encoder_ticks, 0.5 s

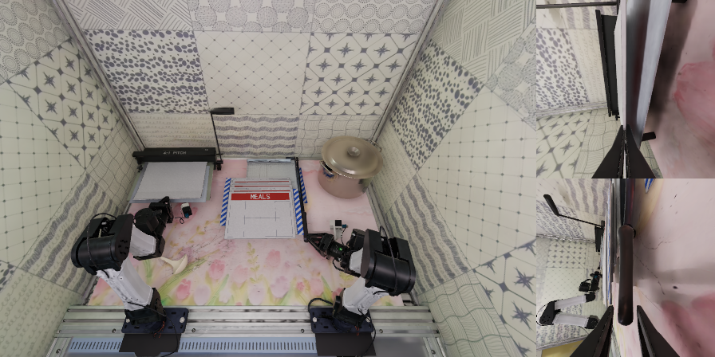R joints -19 94 12 37 -69 37, 266 -230 49, 55 79 -27, -1 -31 -95, 32. L joints 10 104 24 70 5 94, 419 361 93, 98 7 -19, -19 2 -98, 3. Camera -121 -52 888, 64 -1 -77, 0 -100 1
1828,3115,2185,2470,1268,2472,32,2157,3237,2321,2846,2108,3118,3

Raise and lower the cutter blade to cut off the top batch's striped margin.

1828,3115,2185,2470,1268,2472,31,2159,3238,2319,2847,2113,3118,0
